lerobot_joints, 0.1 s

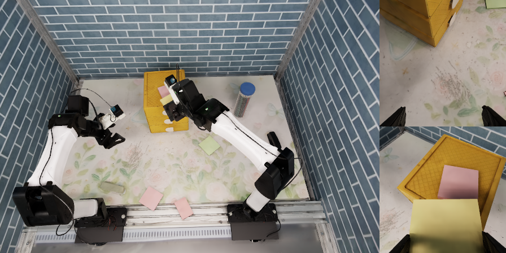R joints 43 94 94 -40 8 4, 357 -6 295, 65 40 -65, 56 -83 4, 74. L joints 1 77 69 -62 29 51, 289 232 201, 30 -47 -83, -82 -57 2, 84. Camera -144 -44 986, 50 -2 -87, -3 -100 0
{"right_j1.pos": 43.1, "right_j2.pos": 93.7, "right_j3.pos": 93.7, "right_j4.pos": -40.5, "right_j5.pos": 8.2, "right_j6.pos": 3.9, "right_grip.pos": 80, "left_j1.pos": 1.3, "left_j2.pos": 77.1, "left_j3.pos": 68.7, "left_j4.pos": -61.6, "left_j5.pos": 28.6, "left_j6.pos": 51.4, "left_grip.pos": 90}

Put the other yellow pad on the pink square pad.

{"right_j1.pos": 39.8, "right_j2.pos": 111.7, "right_j3.pos": 120.5, "right_j4.pos": -52.7, "right_j5.pos": 9.2, "right_j6.pos": 7.3, "right_grip.pos": 36, "left_j1.pos": 1.3, "left_j2.pos": 77.1, "left_j3.pos": 68.7, "left_j4.pos": -61.6, "left_j5.pos": 28.6, "left_j6.pos": 51.4, "left_grip.pos": 89}
